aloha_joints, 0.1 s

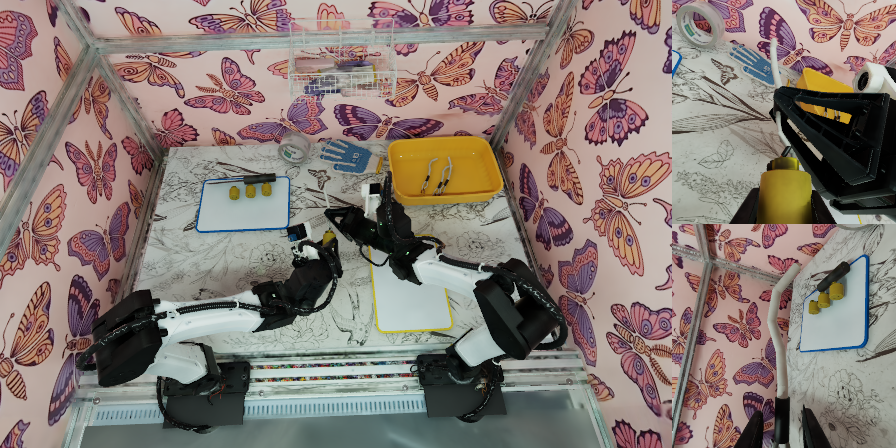R joints 35 85 40 32 -18 68, 332 -8 204, 58 78 -22, 11 -34 -93, 24. L joints -67 80 42 14 -44 -49, 259 1 197, 89 -33 -31, -13 -85 51, 31. Camera -150 -9 974, 51 -1 -86, -4 -100 -1
[-1.174, 1.397, 0.731, 0.236, -0.762, -0.861, 0.33, 0.605, 1.484, 0.697, 0.561, -0.310, 1.189, 0.26]

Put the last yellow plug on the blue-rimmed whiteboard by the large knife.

[-1.174, 1.397, 0.731, 0.236, -0.760, -0.861, 0.00, 0.601, 1.472, 0.688, 0.553, -0.311, 1.189, 0.28]
